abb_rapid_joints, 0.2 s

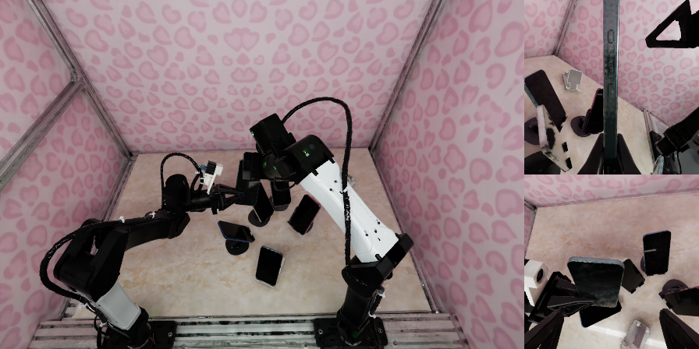R joints 39 100 123 -75 9 33, 344 -63 342, 57 27 -78, 12 -96 -25, 90. L joints -23 98 49 48 58 -30, 341 10 230, 18 -98 -2, -84 -16 51, 8. Camera -120 -64 882, 64 1 -77, -1 -100 -2
T_ROB_R: MoveAbsJ [39.0,100.2,123.4,-74.8,9.0,33.3], vmax, fine, tool0;
T_ROB_R: g_MoveTo 90.0;
T_ROB_L: MoveAbsJ [-22.5,97.8,48.7,48.1,57.9,-29.7], vmax, fine, tool0;
T_ROB_L: g_MoveTo 7.9;

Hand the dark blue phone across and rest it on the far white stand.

T_ROB_R: MoveAbsJ [41.3,104.2,129.7,-79.2,12.4,38.1], vmax, fine, tool0;
T_ROB_R: g_MoveTo 90.8;
T_ROB_L: g_MoveTo 0.0;
